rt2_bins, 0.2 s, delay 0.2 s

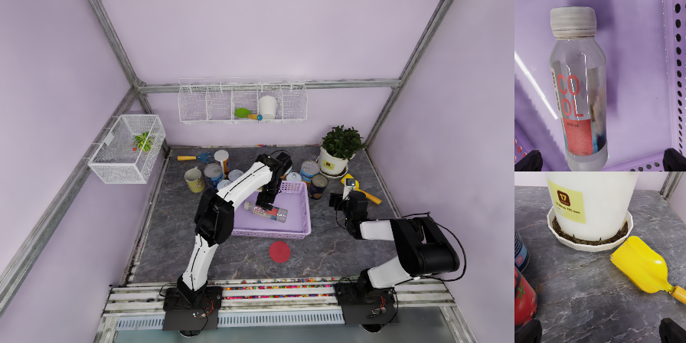R 383 -317 72, 89 -16 -43, -13 -99 9, 89. L 340 23 113, 9 -1 -100, 93 -36 9, 89. Camera -120 78 876, 62 -1 -78, -2 -100 0

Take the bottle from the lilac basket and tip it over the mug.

0 128 128 128 128 128 128 0 126 126 127 127 129 129 0
